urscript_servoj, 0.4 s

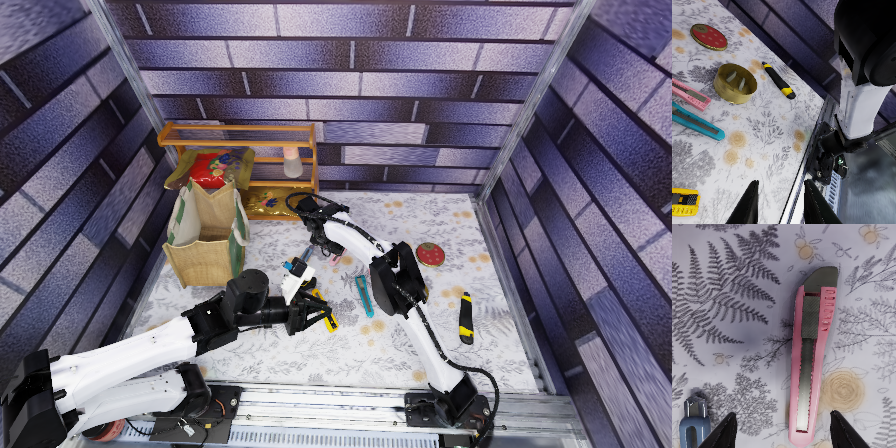R joints 40 140 126 -63 20 63, 442 -11 62, 38 -14 -91, -43 -90 -4, 57. L joints -52 58 34 2 23 -27, 160 -3 212, 22 -91 -35, -74 -39 54, 28. Camera -115 -42 849, 63 3 -77, 3 -100 0
servoj([0.6966, 2.4469, 2.2010, -1.1003, 0.3549, 1.0921]) # right
rq_move(99) # right
servoj([-0.9009, 1.0107, 0.5942, 0.0281, 0.4050, -0.4665]) # left
rq_move(178) # left

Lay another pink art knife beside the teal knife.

servoj([0.6927, 2.4658, 2.2376, -1.1837, 0.4014, 1.1662]) # right
rq_move(97) # right
rq_move(177) # left
